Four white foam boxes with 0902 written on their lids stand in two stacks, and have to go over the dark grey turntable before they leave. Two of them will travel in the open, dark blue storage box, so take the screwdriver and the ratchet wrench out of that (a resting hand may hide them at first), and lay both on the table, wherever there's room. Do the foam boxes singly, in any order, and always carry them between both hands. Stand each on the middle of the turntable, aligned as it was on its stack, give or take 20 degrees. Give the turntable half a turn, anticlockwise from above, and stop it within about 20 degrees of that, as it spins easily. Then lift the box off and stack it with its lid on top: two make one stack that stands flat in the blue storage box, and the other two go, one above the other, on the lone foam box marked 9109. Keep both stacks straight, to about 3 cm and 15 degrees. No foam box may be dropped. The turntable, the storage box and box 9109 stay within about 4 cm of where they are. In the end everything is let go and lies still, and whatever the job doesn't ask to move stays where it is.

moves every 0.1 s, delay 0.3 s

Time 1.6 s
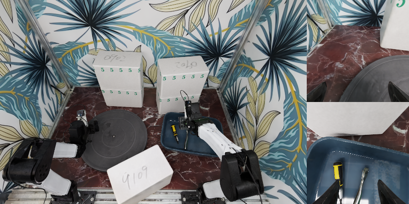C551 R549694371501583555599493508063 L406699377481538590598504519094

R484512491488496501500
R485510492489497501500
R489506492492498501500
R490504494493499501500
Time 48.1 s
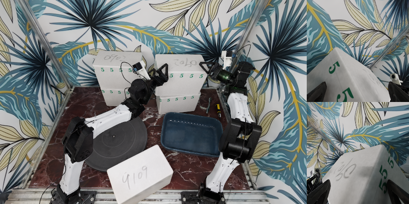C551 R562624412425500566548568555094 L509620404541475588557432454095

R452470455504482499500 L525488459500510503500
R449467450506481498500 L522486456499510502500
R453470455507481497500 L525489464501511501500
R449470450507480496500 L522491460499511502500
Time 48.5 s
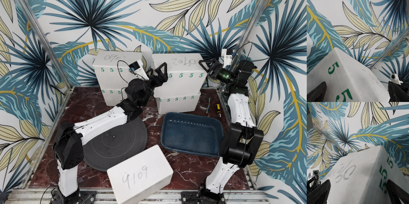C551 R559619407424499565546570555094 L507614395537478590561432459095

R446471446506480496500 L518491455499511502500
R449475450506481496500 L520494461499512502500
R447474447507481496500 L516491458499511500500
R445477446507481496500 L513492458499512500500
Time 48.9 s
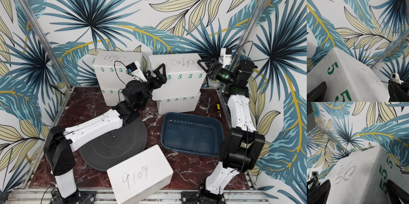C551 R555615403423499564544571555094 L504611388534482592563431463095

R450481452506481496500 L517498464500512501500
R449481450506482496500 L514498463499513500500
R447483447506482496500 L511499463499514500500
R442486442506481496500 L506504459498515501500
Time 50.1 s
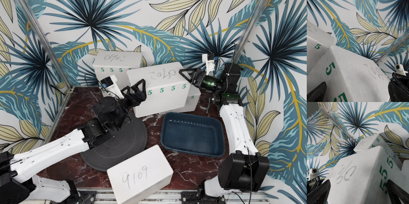C551 R531614383416506553541570558094 L482612364531494595569433473095

R443492453506479495500 L502508472499520501500
R439492453505478495500 L497503470500521500500
R439490452507477495500 L498501470501523499500
R441489453507477495500 L500502471501525499500
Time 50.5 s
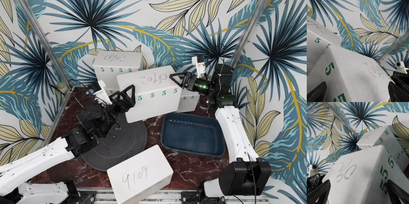C551 R521615377413511548542569560094 L473614358532497595570434474095

R455488460507480498500 L515502478501524499500
R455493463507480498500 L517506479501525501500
R452498465506480498500 L514507478501526501500
R446504465506480497500 L506512479501526502500
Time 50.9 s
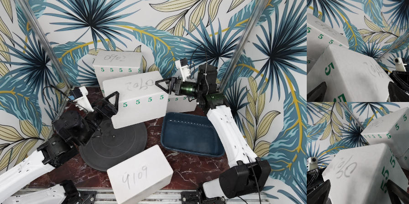C551 R507618370410518539540566563094 L459615351534497594570434473095

R444507464505479497500 L504511477502527503500
R448504466506480499500 L508506477504527502500
R452501470508482501500 L511503478505528501500
R456498473508484502500 L514502481506527502500
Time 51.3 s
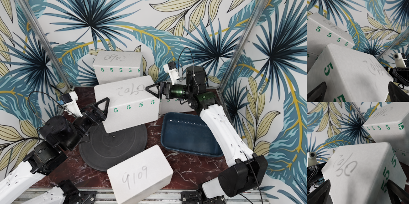C551 R497623367409526533541564565094 L449621348537501593571435472095

R457496473508485503500 L514501482507527502500
R457497473508485504500 L515498481509527503500
R457499473508485505500 L515496480510527503500
R457500474507486505500 L516497480511527504500
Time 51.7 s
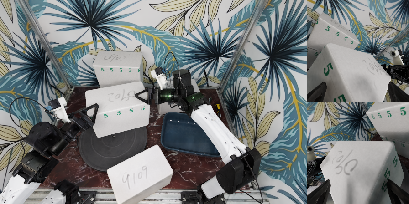C551 R487629364409532528542562566094 L440626345541501591570436469095

R456500474507486506500 L516498479511527505500
R455500474507486507500 L515501480511527506500
R454501473507486508500 L515501479512527506500
R454503473507486509500 L515505481511527507500
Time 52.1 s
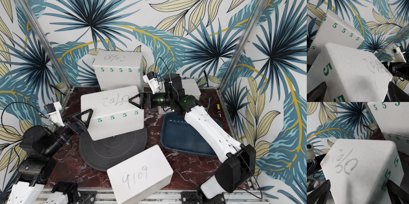C551 R481635362410536527544561566094 L433633344544504590571437468095

R454504472508485509500 L515509481511527507500
R460497474508485510500 L520501482512527506500
R461497473509485511500 L521504483512527506500
R461498473509484512500 L521506484512526506500
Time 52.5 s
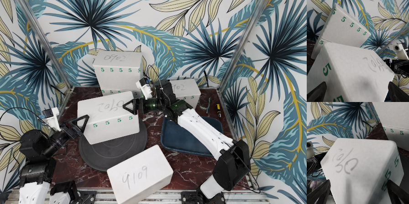C551 R474644361412539526546560566094 L426643344546507589572438468095

R462494472509484512500 L522503484511525506500
R464499471508482512500 L522509485510524506500
R466502469509481512500 L524512485510524506500
R468502469509481512500 L525514485509524505500
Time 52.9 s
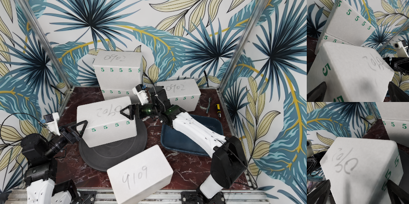C551 R470653361413541526547559566094 L422652344548509587571439467095

R469501469508481512500 L526513486508523504500
R469492469509481513500 L527504487509523504500
R469485469510481513500 L527498487511522503500
R473489471506483511500 L525496488508520501500
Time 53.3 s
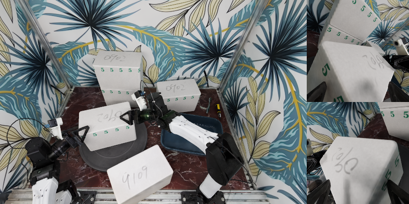C551 R469664360413543525548559565094 L421663343551511586571439466095

R477496473503485507500 L523498488504518499500
R484501480501490504500 L516497492501513499500
R490503487500494501500 L510498495500509499500
R494508491498497499500 L506500498498506499500
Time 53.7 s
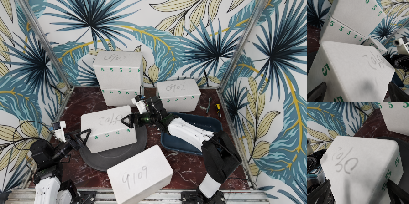C551 R469671360414544524549559564094 L421670344551513585571439466095

R494507491499497499500 L506498498499506499500
R499505494499498499500 L502495498500504499500
R504505496499499498500 L499493499500502499500
R508504498499500497500 L497491499
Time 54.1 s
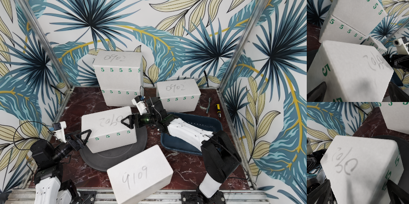C551 R469671360414545524549559564094 L421670343552513585571438467095

R510504499499501497500 L495491500500500499500
R512502500499501497500 L494491501
R510500500 L496492501499500500500
R512496500 L494491500500500499500
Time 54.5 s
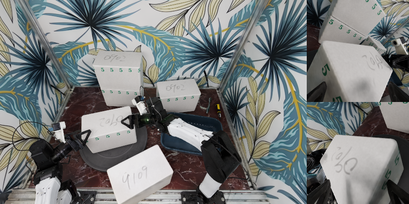C551 R469672359414546524549560563094 L421670343552513585570438466095

R513493499 L492488499
R510492498 L493491499
R507493497 L497492500
R503495496 L501495500
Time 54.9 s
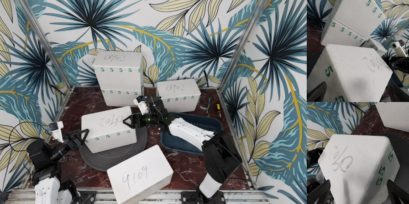C551 R472673360416548524552560561094 L419668343550512586571438467095

R501496496 L501496501
R501495496 L500496501
R501495496 L500496501
R501495497 L499497501
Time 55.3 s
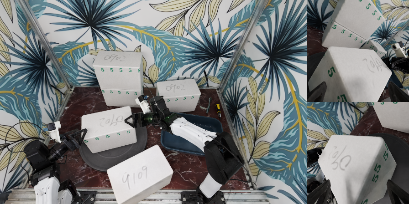C551 R474672361416548525552560561094 L418667342550511586571438467095

R501495498
R500498499
hold
hold
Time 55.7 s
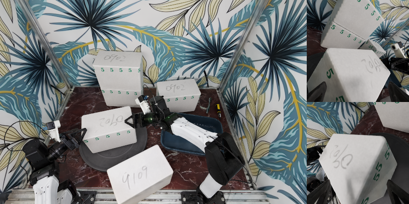C551 R474671360416548524551559562094 L418666342551511585570437466095

hold
R502500501 L495490499501499501500
R503500500 L490482497502499502500
R505499500 L486477509501502508500
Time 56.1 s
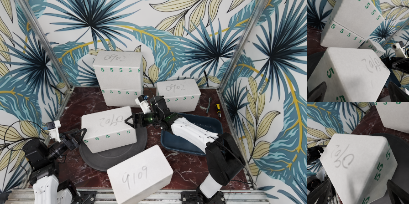C551 R474671359415548524551559563094 L418666342551512585570437466095

R505499500 L486479521500505513500
R504500499 L489489525498506513500
R504501499 L494497529497508513479
R504502499 L499501532496509513479
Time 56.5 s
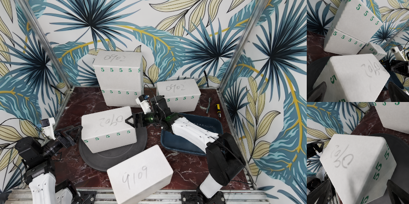C551 R475670360415548524551559563094 L413659344549512586574442466095

R504502499 L500497535497510514489
R504502499 L502501537497510514477
R504502499499501500500 L506508537496510513477
R504502499 L509511539495511513488
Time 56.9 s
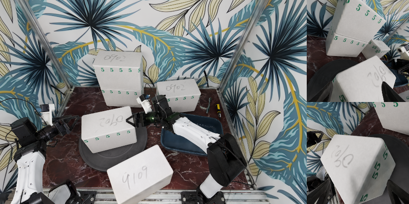C551 R476670360415547524551559563094 L410655355556521580576449461074

R504503499 L507512526496508509500
R504504499 L508514525496508509479
R504505499 L511517526496509509479
R504505498 L514518536495511511489
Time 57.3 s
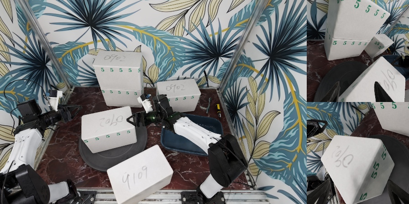C551 R477669360415547525551559563094 L411654369562530572576457452052

R504505498 L511517526495508508500
R504505498 L512522522495508508479
R504505498 L514527521495509509479
R504506498 L516531529495512510489
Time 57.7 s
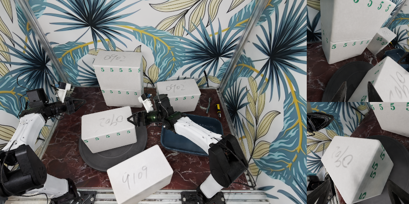C551 R477668361415547525551559563094 L414657380567537565575462445032

R504506498 L514528521495509508500
R504505498 L515533513495509508489
R504505498 L516537509495510508489
R504505498 L519542513495512509500
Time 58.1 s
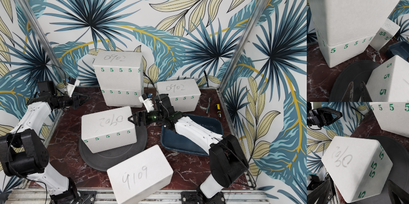C551 R478668361415547525551559563094 L417662389570544557571467438011

R503505498 L516537509495509507500
R503505498 L517540502494509507500
R503505498 L517540499494509508500
R504504498 L520545501494511508500
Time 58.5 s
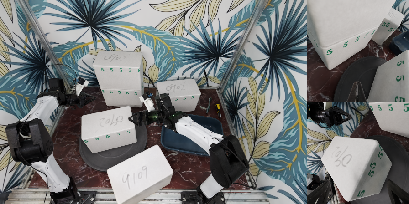C551 R479668361415547525551559562094 L422671395572550549567471432000

R503504498 L518539499494509506500
R503504498 L518541495493508506500
R503505498 L518541494493508507500
R504505498499501500500 L521546494493509508500
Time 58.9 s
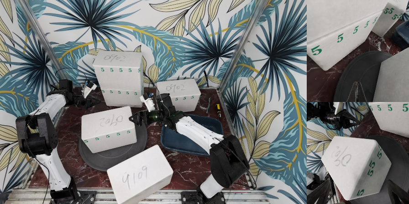C551 R479668361415547525551559562094 L426681396572556540562473426000

R503504498 L518540494493508507500
R503505498 L518539494493507506500
R503507499 L516534496494506505500
R503508499 L516533497495506505500
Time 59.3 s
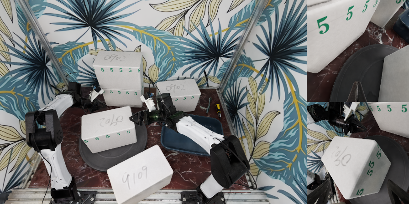C551 R480667362415547526551559563094 L431692396572561532557474422000

R502507499 L516532496495506505500
R501506499 L514527496496505504500
R501506499 L510523496496503503500
R501506499 L506521495496502502500
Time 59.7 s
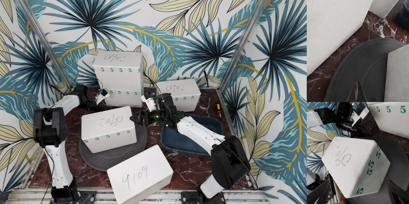C551 R481667362415546526551559562094 L436700396571566526553474420000

R501505499 L505520495496501501500
R500502500 L505520495495501501500
L505521494495501501500
L506521493495501501500
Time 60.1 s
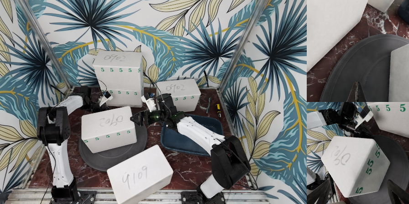C551 R481668361416547526552559562094 L438705396570567522551474418000

L506520493495501501500
L506517493496501501500
L506516493496501501500
L506515492496501501500
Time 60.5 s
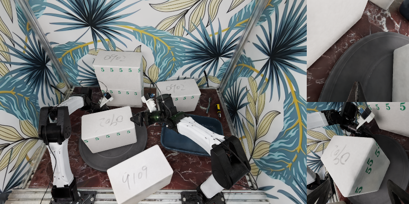C551 R481668361416547526552559562094 L438707396570568522551473419000

L506515492495501501500
L505515491495501501500
L505515491495501501500
L504513492495501500500
